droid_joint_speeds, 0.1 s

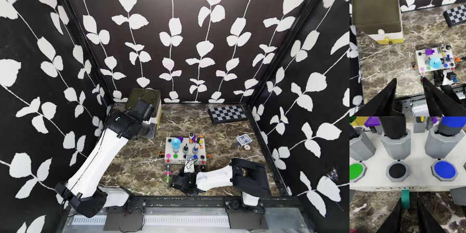R joints 80 105 49 -21 50 75, 187 -18 36, 77 -1 -64, -4 -100 -3, 28. L joints -31 77 97 -82 -11 -18, 258 186 316, 49 -9 -87, -18 -98 0, 54. Camera -118 68 886, 63 -1 -77, 0 -100 1

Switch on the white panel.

[-0.01, -0.08, -0.13, 0.07, 0.03, -0.01, 0.70, 0.00, 0.00, 0.00, 0.00, 0.00, 0.00, 0.40]
